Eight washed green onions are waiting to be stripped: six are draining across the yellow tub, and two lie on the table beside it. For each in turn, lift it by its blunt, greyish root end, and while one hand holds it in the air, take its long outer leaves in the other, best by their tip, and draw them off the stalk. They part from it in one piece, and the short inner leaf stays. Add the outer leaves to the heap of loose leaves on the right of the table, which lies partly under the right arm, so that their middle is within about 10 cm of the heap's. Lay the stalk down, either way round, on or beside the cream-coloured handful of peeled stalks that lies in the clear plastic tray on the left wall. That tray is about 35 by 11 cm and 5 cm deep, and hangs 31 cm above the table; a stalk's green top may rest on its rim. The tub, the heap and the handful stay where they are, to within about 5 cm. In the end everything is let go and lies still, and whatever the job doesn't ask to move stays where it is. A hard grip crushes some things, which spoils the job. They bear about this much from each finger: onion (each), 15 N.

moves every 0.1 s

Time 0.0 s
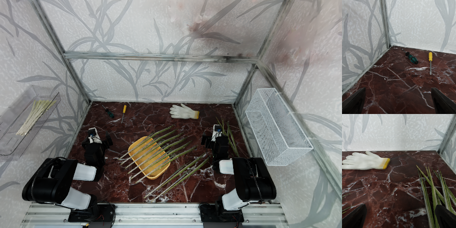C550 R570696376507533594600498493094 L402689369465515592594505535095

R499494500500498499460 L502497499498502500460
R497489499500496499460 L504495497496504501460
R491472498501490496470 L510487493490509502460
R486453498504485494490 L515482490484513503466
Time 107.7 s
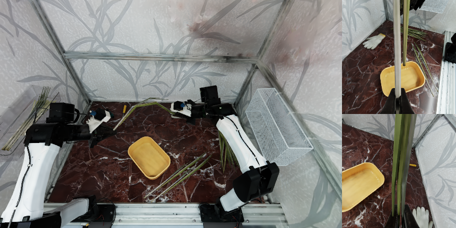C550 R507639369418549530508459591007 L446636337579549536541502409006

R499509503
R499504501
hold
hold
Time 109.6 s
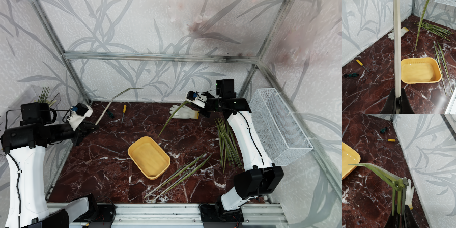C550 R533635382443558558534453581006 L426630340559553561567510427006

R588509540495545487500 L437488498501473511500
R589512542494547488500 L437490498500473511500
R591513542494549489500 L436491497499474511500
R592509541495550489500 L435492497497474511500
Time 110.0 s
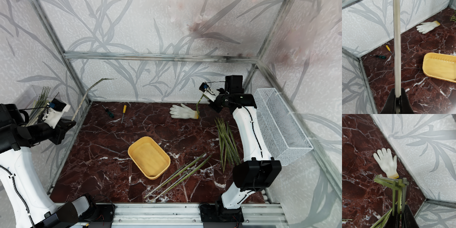C550 R558639394479568571560452564006 L405624341530556577585521452006

R593513530495550488500 L434494496495475511500
R594517519494550487500 L434494495494475511500
R585530488490543485500 L433495492493476511500
R576538465487537484500 L432495489492476511500
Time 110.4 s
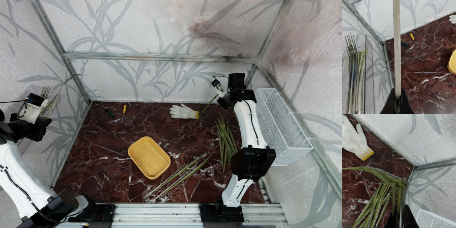C550 R581648399518574564576448539006 L383620340501561579592530476006

R561545441485528484500 L431495487490477512500
R551540430486522485500 L432496485489478512500
R545531429489518485500 L433499483487478511500
R543527435492516485500 L433501481486478511500
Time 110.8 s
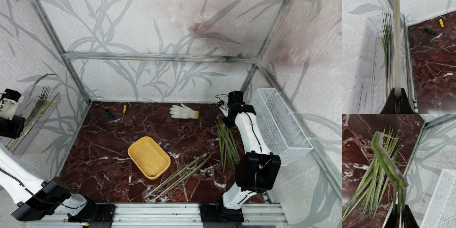C550 R594668376538583541577447536006 L362617337475566571591540495006

R541537441493513486500 L443511478482481509500
R538546444493512487500 L453521476479483507500
R534553451495509489500 L470530475477487503500
R532553458498506490500 L480532475476490501500
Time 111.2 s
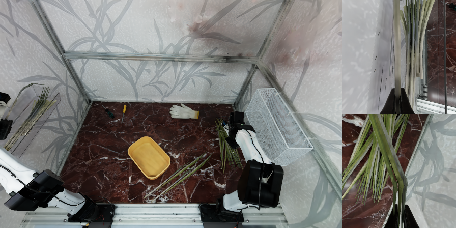C550 R602689355548584524577446535006 L349621332460575553589546502006

R528550469502503491500 L488532477477492500500
R526546478504502492500 L492534480478494499500
R522535490506500492500 L495533483480496498500
R520527496507500493500 L497532485482497497500
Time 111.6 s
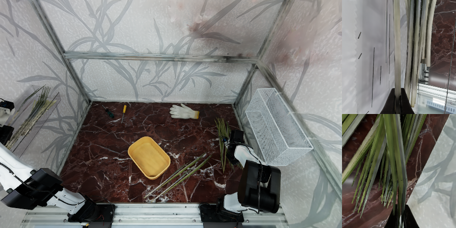C550 R606708344551583520576445535006 L346629326457583535589546499006

R517516502506499494500 L498523488486498498500
R514511502504500495500 L499519492489498498500
R511503504503500496500 L500514495492499499500
R509500503502500496500 L500512498494500498500
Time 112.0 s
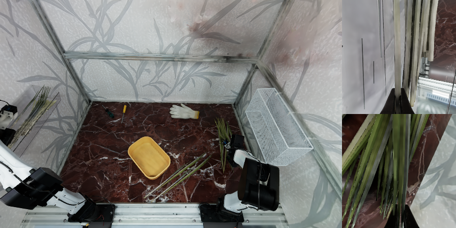C550 R609712344553581524574441533006 L345632324457586528589546497006

R508499500501500497500 L500511498495500498500
R507500498 L500509499496501498500
R506501496 L501509500497501498500
R506500496 L501509500497501498500
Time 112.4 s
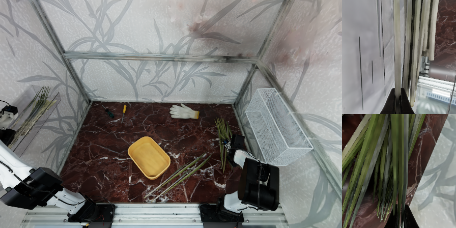C550 R609712345554580525573440533006 L345633324457586526589545497006

R505500496 L501508500497501498500
R503500497 L500505500
R502500498 L500503500
L501502500
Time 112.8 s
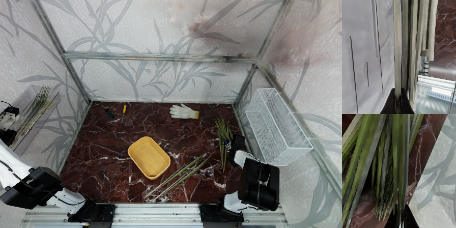C550 R610712344555580525573440533006 L345634324458587525589545495006

hold
hold
hold
hold
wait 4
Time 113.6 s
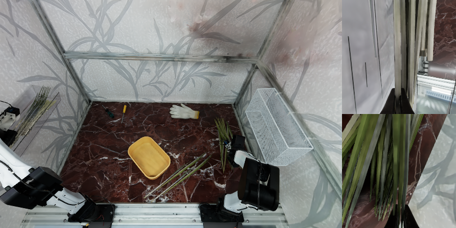C550 R610712344555580524572440533006 L345635324458587525590544495006

R499497500500499501539 L503494501503501501515
R497493501500498501539 L505488502505502502515
R493483502501496503521 L515472504513505505509
R490473503502493504500 L524456506521508508500
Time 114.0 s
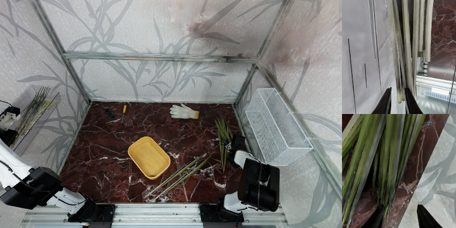C550 R610711343554581523573441535044 L347634324459587528590544494020

R483457507504488507500 L550452507527509506500
R478446511506485509500 L570455509531510502500
R468441512506480512500 L584474508528510495500
R460443509504477514500 L588491511524510489500
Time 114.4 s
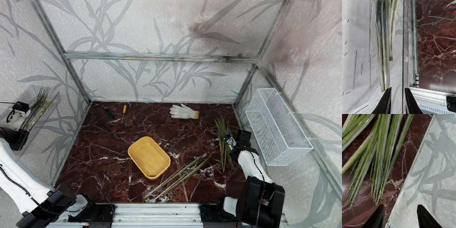C550 R606695346547581536571441539044 L369625324463577552589546495020

R451448507502474516500 L584509507517510487500
R445451506502472517500 L579520503512509487500
R436455506502469518500 L570530494506509490500
R432456506503468519500 L563536488501508493500
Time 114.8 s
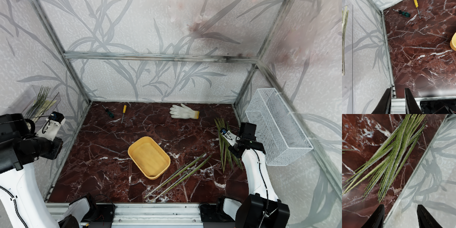C550 R593679350526584548567449553044 L398635323486578561592534478020

R430457506504468520500 L554541483497507496500
R429457506505468520500 L550545482495506497500
R428456505506467520500 L545546481494504498500
R428455505506467520500 L543548483494501498500
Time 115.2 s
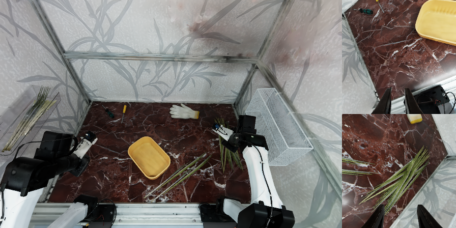C550 R575667354497583556557455569044 L420653315503586552583526451020

R428454505506467520500 L542547483494499498500
R428455505505467520500 L543548484495498497500
R428455504505467520500 L546547487495498496500
R429454502506467521500 L551548489495499494500
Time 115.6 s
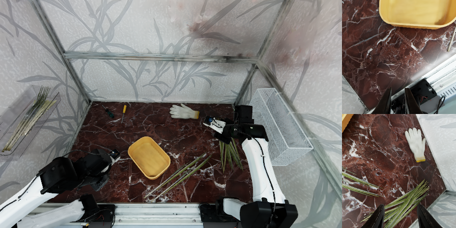C550 R557655359468576556542459581044 L436672306507592538573521435020

R430452501506468521500 L557548491494501492500
R430452499506468521500 L562549490493503491500
R433452498506469520500 L567548488492506489500
R437455497505470519500 L572549486491508488500
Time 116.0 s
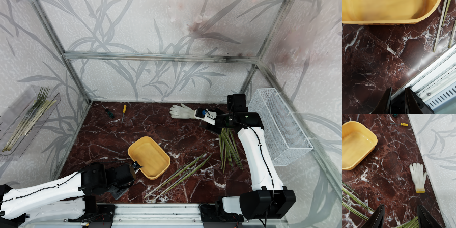C550 R539644363442566548525459587044 L452692300507596525565514426020

R445459495504473517500 L568546487492507487500
R451462493504476516500 L565543488494506486500
R459467491503479514500 L555535492496503487500
R464470490503482512500 L547529494498501488500
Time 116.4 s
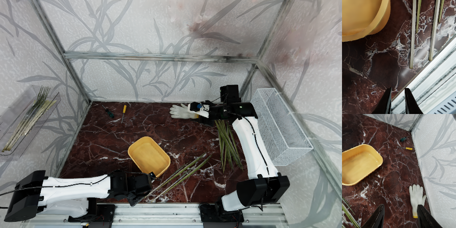C550 R527635366427557538513457589044 L466708295512598516559506419020

R472475489502486510500 L536518498500499489500
R478480488501488509500 L527511500501498491500
R484484488500491507500 L519503501501497493500
R488486489500493506500 L512499502500497495500
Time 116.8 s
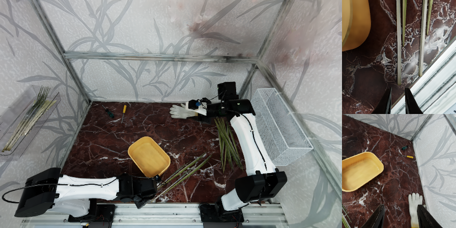C550 R523633366422553534509456589044 L473713294518597516558502419020

R489488489500494505500 L508497502500498496500
R490488489500494505500 L505497502500498497500
R490488489500494504500 L504497502500498497500
R490489490500494504500 L504497502501498498500
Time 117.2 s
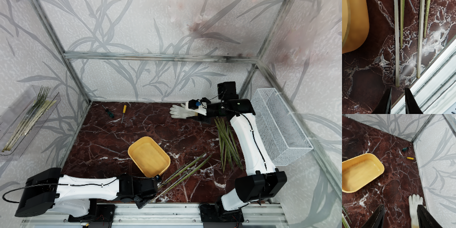C550 R522632365421552532508456590044 L474713294519597515559501419020

R491490491500495504500 L503497502
R495495494500497503500 L502498502
R498498497 L502498502
L502498502
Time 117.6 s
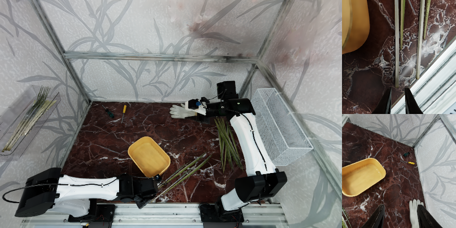C550 R520630364418550529506456590044 L474713294520597516560501420020

L501498502
L501498502
L501498502
L501498502
L501498502
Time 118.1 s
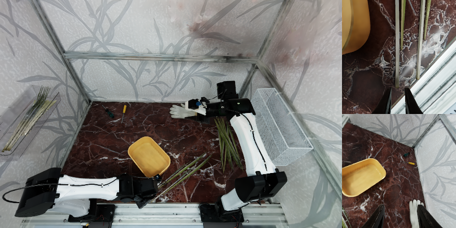C550 R520630364418549529506456590044 L474713294520597516560501420020

L501498501
L501498501
L501498501
L501498500
L501498500
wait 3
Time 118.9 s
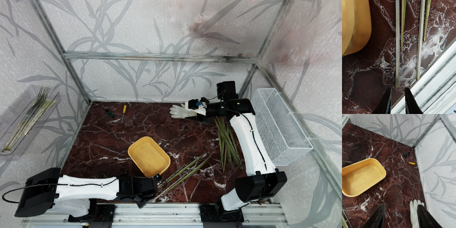C550 R520630364418550529506457590044 L474712295520597517560501420020

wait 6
L501503500
L501505501
L502508502
L502511502
L501514502
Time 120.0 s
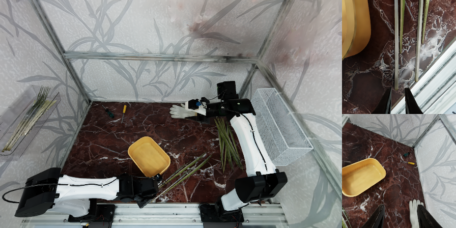C550 R520630363418549530506456590044 L476712295522596517560501420020

L499517501
L498519501
L496520501499501502500
L495520501499502503500
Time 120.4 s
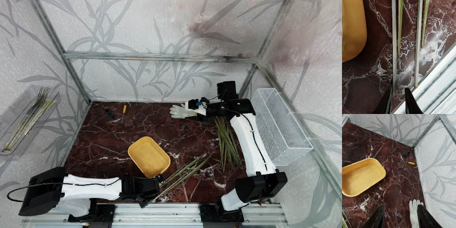C550 R521630363418549530506456590044 L477714295523596517560500420020

L495520501499502502500
L495520501498501502500
L495521501498501503500
L495520500498501503500
